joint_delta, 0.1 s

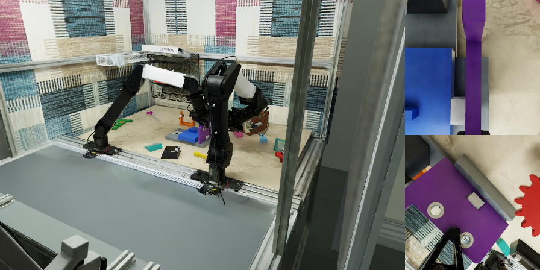R joints -9 82 51 -48 -53 48, 278 -213 122, 23 78 -59, -71 -28 -65, 41. L joints -63 128 115 -61 -27 -57, 293 -101 103, 49 -1 -87, -3 -100 -1, 10. Camera -864 -705 576, 82 44 -37, 47 -88 0

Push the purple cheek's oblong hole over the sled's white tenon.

R500500500500500500501 L505481467520501506490
